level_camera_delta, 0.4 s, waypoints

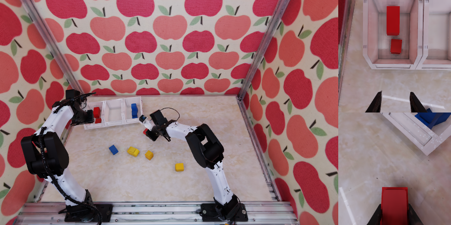R -128 836 538, -54 77 35, 53 -1 85, 31. L -458 740 560, -8 92 39, 99 1 17, 41. Camera 873, -1 77 64, 100 1 0

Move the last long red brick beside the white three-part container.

R483501490500518500484 L500500500500500500499
